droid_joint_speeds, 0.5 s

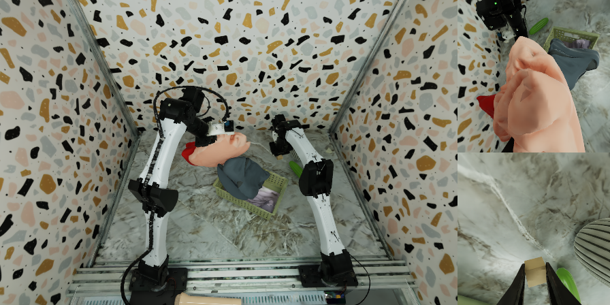R joints 12 152 149 -76 7 3, 540 -212 51, 21 -8 -97, 14 -98 11, 30. L joints -19 123 152 -92 25 71, 405 91 304, 24 -53 -81, -95 2 -30, 12. Camera -125 62 875, 64 -2 -77, -2 -100 0

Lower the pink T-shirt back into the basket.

[0.00, 0.01, -0.09, 0.08, 0.00, 0.00, 1.00, 0.00, 0.00, 0.00, 0.00, 0.00, 0.00, 1.00]
